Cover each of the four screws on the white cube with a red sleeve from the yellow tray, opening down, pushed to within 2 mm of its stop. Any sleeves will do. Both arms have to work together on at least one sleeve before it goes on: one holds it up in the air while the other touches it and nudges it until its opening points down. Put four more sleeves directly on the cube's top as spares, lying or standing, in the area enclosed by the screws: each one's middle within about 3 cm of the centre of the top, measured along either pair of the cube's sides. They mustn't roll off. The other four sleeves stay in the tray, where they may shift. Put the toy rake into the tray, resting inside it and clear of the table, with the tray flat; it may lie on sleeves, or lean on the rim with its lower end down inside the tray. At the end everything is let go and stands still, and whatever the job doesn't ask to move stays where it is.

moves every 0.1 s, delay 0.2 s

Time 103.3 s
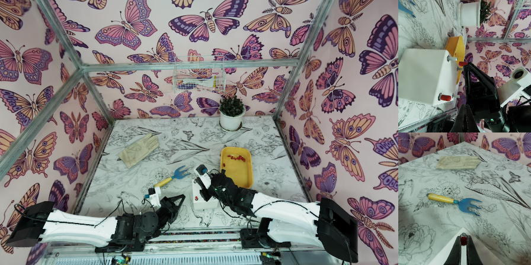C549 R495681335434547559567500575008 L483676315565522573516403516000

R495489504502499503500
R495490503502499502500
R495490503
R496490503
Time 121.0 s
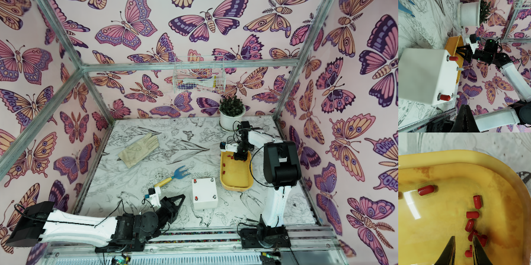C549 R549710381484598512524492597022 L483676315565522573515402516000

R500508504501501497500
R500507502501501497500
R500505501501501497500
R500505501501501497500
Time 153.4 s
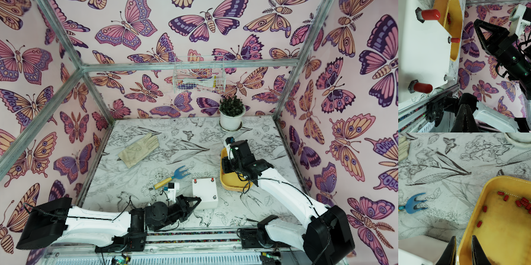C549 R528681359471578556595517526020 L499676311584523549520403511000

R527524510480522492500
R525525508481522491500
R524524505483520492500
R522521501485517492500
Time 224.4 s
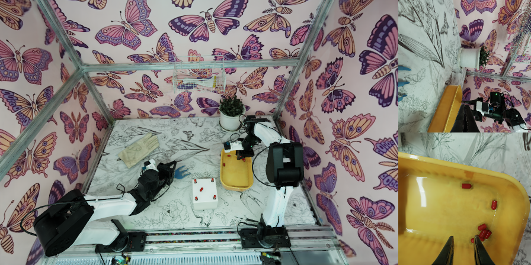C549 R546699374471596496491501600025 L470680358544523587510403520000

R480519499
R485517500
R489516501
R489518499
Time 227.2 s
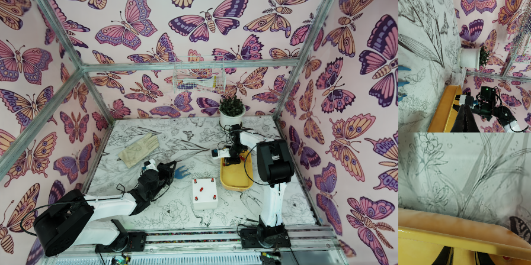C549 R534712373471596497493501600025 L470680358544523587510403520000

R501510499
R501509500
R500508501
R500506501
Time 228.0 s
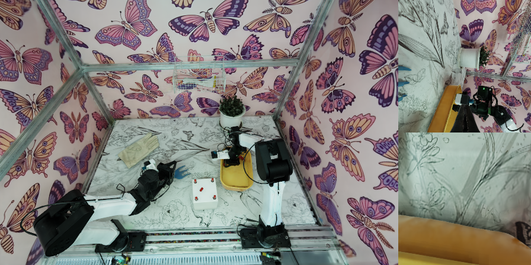C549 R534716373471596497493501600025 L470680358544523587510403520000

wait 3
R501502500500499499495
R500501500500499499495
R500501500500499499494
R500500501501499499494
R500499501501499499494
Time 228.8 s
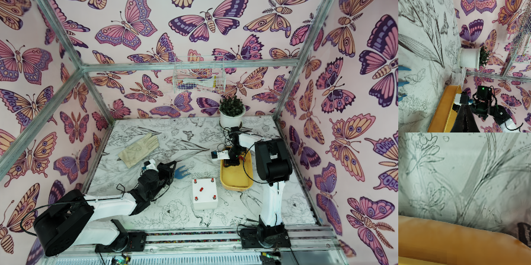C549 R534717373471596496493502600019 L470680358544523587510403520000

R501499501501499500494
R500499501501499500495
R500499501501499500495
R500492501501499500507
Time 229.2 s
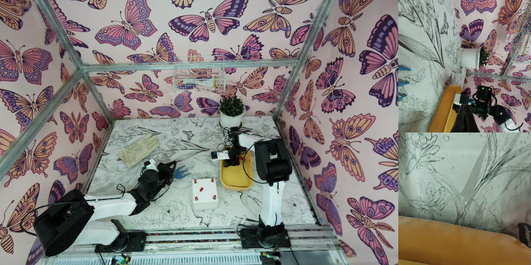C549 R534717373471596496493502600017 L470680358544523587510403520000

R500485501
R500471498500501499500
R500458495500503499500
R496443486501509499500
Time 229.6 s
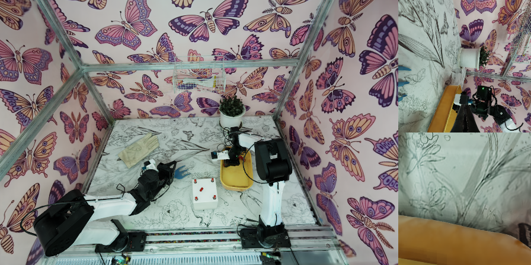C549 R534716372472596495492503600017 L470680358544523587510403520000

R494432477502514499500
R488431465501518499500
R485437455499522499500
R481449445496524498500
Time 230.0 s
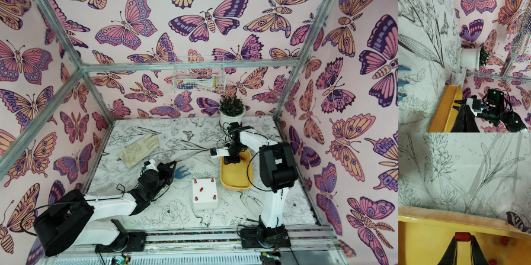C549 R532699368473596501499499600017 L470680358544523587510403520000

R478457442495526498500
R479467448496525499500
R482475455497524500500
R484480462498524500500
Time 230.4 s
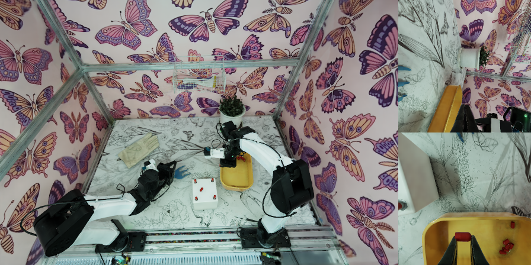C549 R524685354475597505513498599017 L470680358544523587510403520000

R490487475498520500500
R488489476499519501500
R486491474500519501500
R481490468501519502500
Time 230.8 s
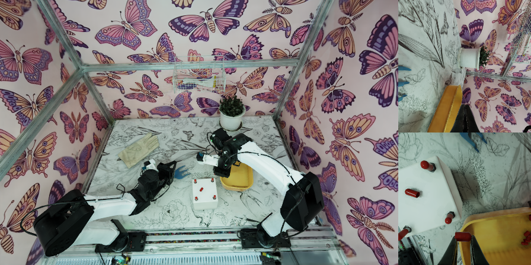C549 R517680341477597506529501596017 L470680358544523587510403520000

R485489476502516503500
R488495483502517503500
R490501487502517503500
R488503487502515503500
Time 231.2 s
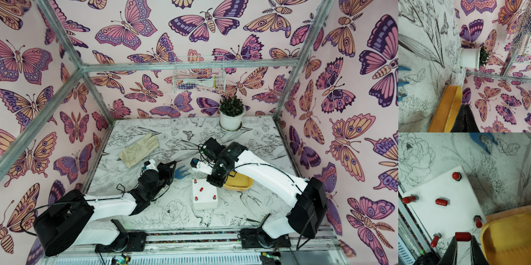C549 R511678331478597508539501592017 L470680358544523587510403520000

R487501489503513505500
R488497495504512506500
R491495498504511506500
R492496500503510505500
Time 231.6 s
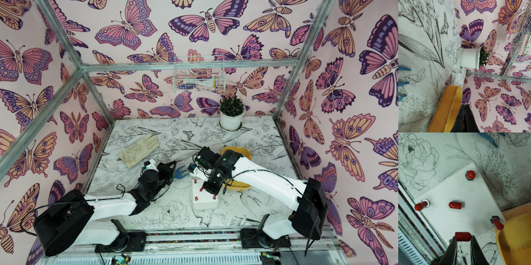C549 R508682325481598509546501589017 L470680358544523587510403520000

R493498501503508505500
R494500501503508505500
R494501500503507505500
R493499500504507505500
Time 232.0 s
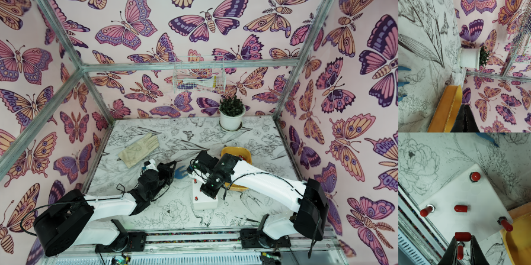C549 R507683323481598511551501586017 L470680358544523587510403520000

R494496502504506505500
R494493504504505505500
R496493506503504505500
R497493505503503505500
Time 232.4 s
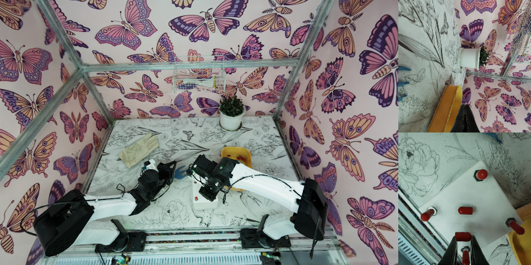C549 R506685322481598512553500585017 L470680358544523587510403520000

R497493505503503505500
R497493504503503505500
R498493504503503504500
R498496503502502503500
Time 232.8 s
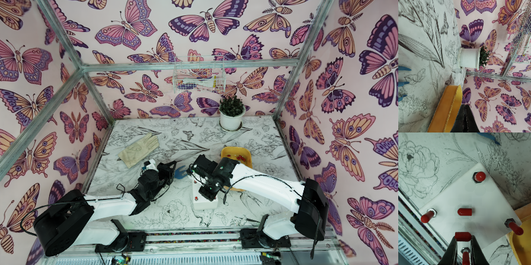C549 R506684322479597513555500584017 L470680358544523587510403520000

R499499502
hold
hold
hold
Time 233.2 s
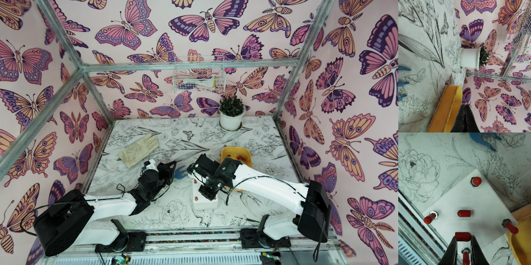C549 R505683323477596515556500583017 L470680358544523587510403520000

hold
R501505500
R501508500
R501510500
R499509501
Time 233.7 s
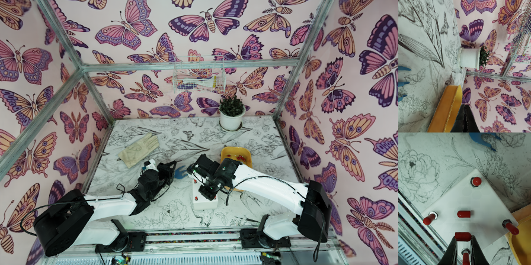C549 R505684323477596515556500583017 L470680358544523587510403520000

R498508502
R498506502
R498506502
R498506501
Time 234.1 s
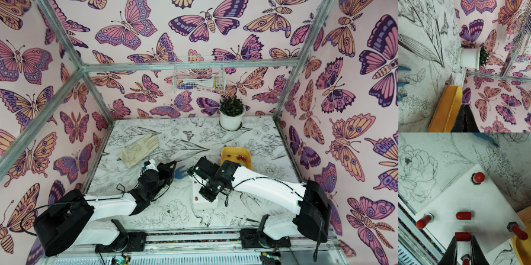C549 R506687323477596515556500583017 L470680358544523587510403520000

R499505501
R499503501
hold
hold
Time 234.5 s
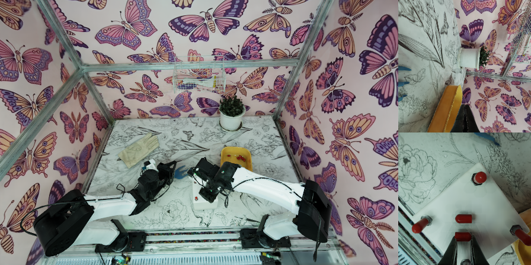C549 R505689323477596515556500583017 L470680358544523587510403520000

hold
hold
R500501500499500499514
R500501500499500499508
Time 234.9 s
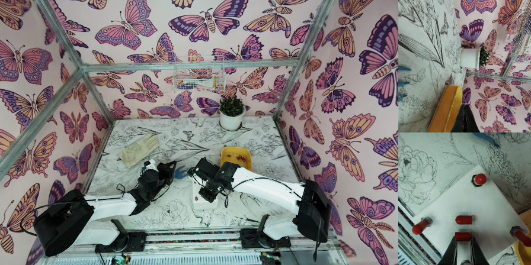C549 R505689323476596515556500583017 L470680358544523587510403520000

hold
R500500500
R500490500
R500480500
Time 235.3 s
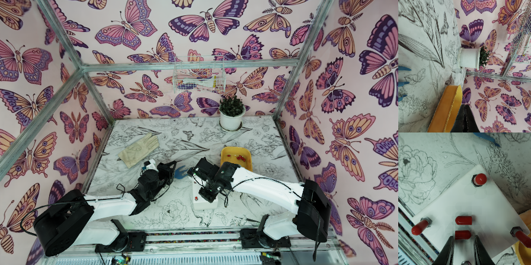C549 R505689323477596515556500583025 L470680358544523587510403520000

R501470503500503500500
R503465506500506500500
R510471510498513498500
R516477514497519497500
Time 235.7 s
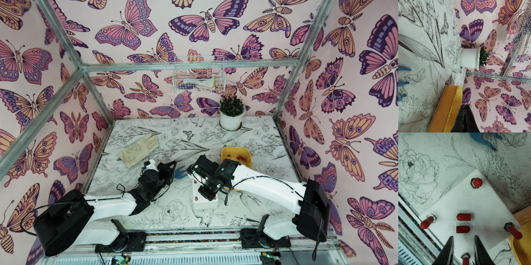C549 R504683324476596516556501583025 L470680358544523587510403520000

R520486517496524495500
R522491519496526495500
R521494521497527496500
R521496522497527497500
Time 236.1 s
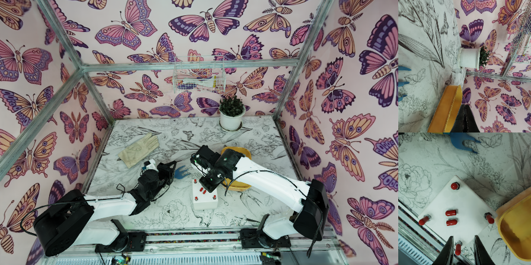C549 R508676330482597517572501569025 L470680358544523587510403520000

R520497523498528497500
R520498523499528497500
R519499523500528497500
R519500524500528497500
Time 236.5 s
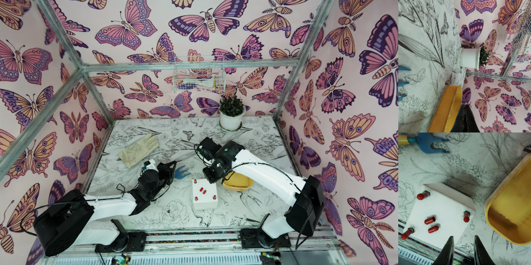C549 R514676337490598518588500548025 L470680358544523587510403520000

R519501525501528498500
R519502525502528498500
R519502524502528498500
R518502525503528498500
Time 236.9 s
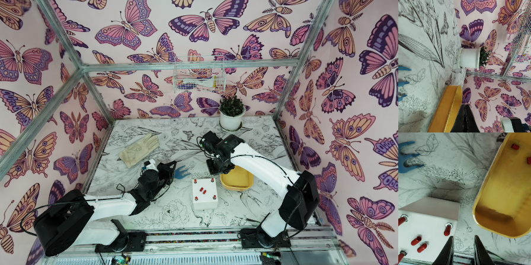C549 R520678345498598519597498522025 L470680358544523587510403520000

R517503526504528498500
R518504526504528497500
R517505527505528497500
R517505528506528498500
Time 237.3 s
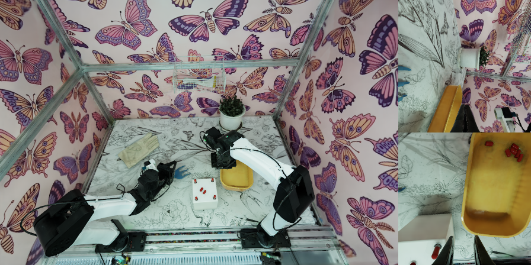C549 R525681351506598519600495496025 L470680358544523587510403520000

R517506527506529498500
R518506527507529498500
R517507527507529497500
R517507527508528497500
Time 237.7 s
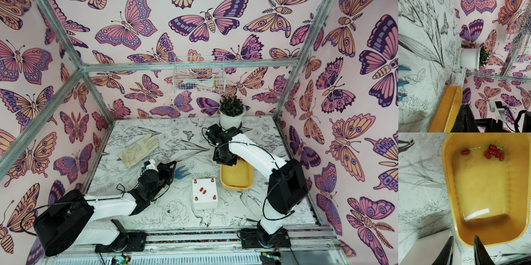C549 R530684359513597519595493469025 L470680358544523587510403520000

R517508526508528497500
R518509526508528497500
R517509525508528497500
R516509523508526496500
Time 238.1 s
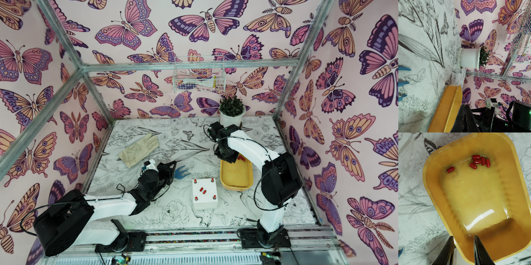C549 R535689366520596519583493445025 L470680358544523587510403520000

R513506519508521497500
R511505515507518497500
R510503513507515497500
R509503512506513497500
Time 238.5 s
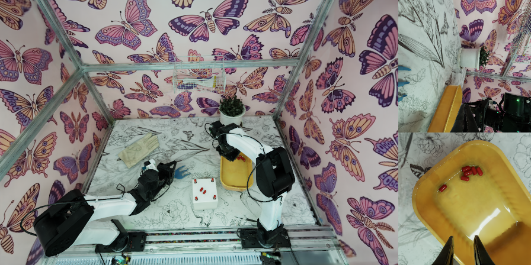C549 R538693371526595519570495429025 L470680358544523587510403520000

R508503511505512497500
R508502511505511496500
R508502510504510496500
R508502509504510496500
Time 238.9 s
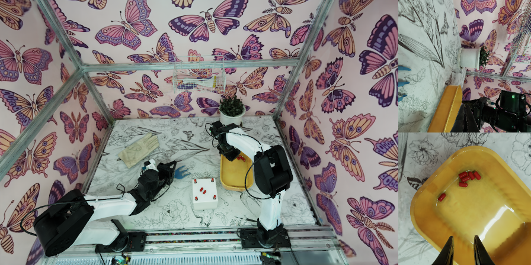C549 R540695374528594519562497421025 L470680358544523587510403520000

R508501508504509497500
R506499506503506497500
R505498505503504497500
R504497504502503497500
